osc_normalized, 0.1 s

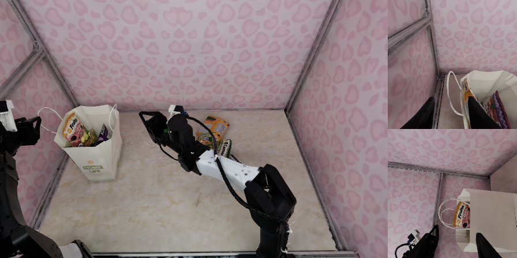R 402 110 318, 66 75 -3, 8 -11 -99, 56. L 364 471 362, 97 3 -23, 4 -100 1, 45. Camera -116 -66 880, 64 1 -77, -1 -100 -1

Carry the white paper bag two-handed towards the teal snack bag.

[0.001, 0.035, 0.026, 0.033, 0.008, 0.009, -0.21, 0.000, 0.000, 0.000, 0.000, 0.000, 0.000, 0.02]
